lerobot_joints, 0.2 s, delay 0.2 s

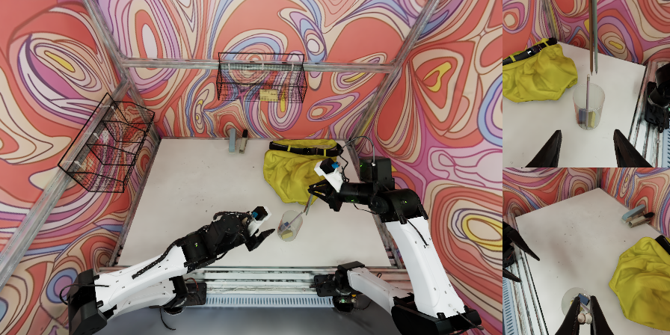R joints 8 60 78 -63 -39 -29, 231 -167 333, 46 70 -55, 82 -57 -4, 11. L joints -63 59 42 -4 0 1, 162 -17 235, 41 -83 -37, -89 -45 0, 52. Camera -97 57 899, 60 -5 -80, -6 -100 1
{"right_j1.pos": 8.3, "right_j2.pos": 59.8, "right_j3.pos": 78.1, "right_j4.pos": -63.4, "right_j5.pos": -38.6, "right_j6.pos": -29.4, "right_grip.pos": 11, "left_j1.pos": -63.1, "left_j2.pos": 58.9, "left_j3.pos": 41.7, "left_j4.pos": -4.5, "left_j5.pos": 0.2, "left_j6.pos": 0.5, "left_grip.pos": 56}

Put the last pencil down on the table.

{"right_j1.pos": -21.3, "right_j2.pos": 62.2, "right_j3.pos": 80.8, "right_j4.pos": -77.8, "right_j5.pos": -52.9, "right_j6.pos": -51.1, "right_grip.pos": 0, "left_j1.pos": -63.1, "left_j2.pos": 58.9, "left_j3.pos": 41.7, "left_j4.pos": -4.5, "left_j5.pos": 0.2, "left_j6.pos": 0.5, "left_grip.pos": 56}
